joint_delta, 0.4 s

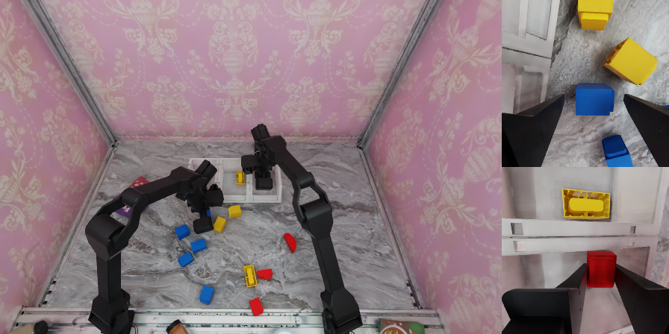R joints 22 140 125 -55 -1 -71, 518 -100 61, 31 14 -94, 95 3 32, 27. L joints -29 116 82 -50 6 47, 337 97 31, 4 -13 -99, -97 -24 0, 73. Camera -121 -64 880, 63 0 -78, 1 -100 0

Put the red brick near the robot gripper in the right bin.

R496526477552497496473 L500505495509500499501
